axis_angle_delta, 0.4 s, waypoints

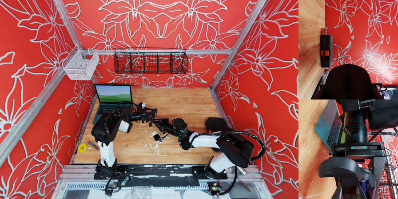R 272 31 162, 55 82 -17, 16 9 98, 18. L 331 40 166, 17 -98 4, 6 5 100, 58. Camera -137 67 870, 65 0 -76, 0 -100 0

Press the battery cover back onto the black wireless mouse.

right position: 0.5 0.1 2.1; rotation: 0.78 -0.55 -0.29 4.4; gripper: 1.3
left position: 0.0 0.0 0.0; rotation: 0.16 0.99 -0.02 0.1; gripper: 1.7
